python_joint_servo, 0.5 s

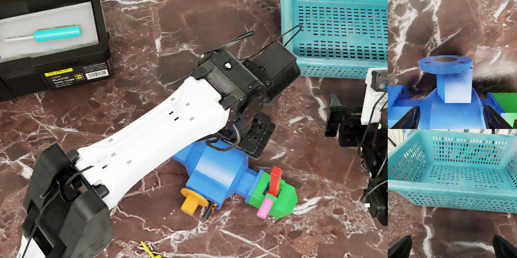R joints 3 91 26 41 4 0, 402 -294 90, 91 -2 -42, -1 -100 3, 93. L joints -50 134 126 -73 -7 -20, 333 -60 105, 18 -5 -98, -49 -87 -5, 75. Camera 7 -2 857, 41 1 -91, 0 -100 -1
right.servo_j([0.046, 1.587, 0.447, 0.722, 0.073, -0.008])
right.gripper.move(0.093)
left.servo_j([-0.877, 2.333, 2.199, -1.273, -0.114, -0.349])
left.gripper.move(0.075)

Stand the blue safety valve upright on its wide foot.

left.servo_j([-0.866, 2.371, 2.128, -1.144, -0.109, -0.342])
left.gripper.move(0.074)
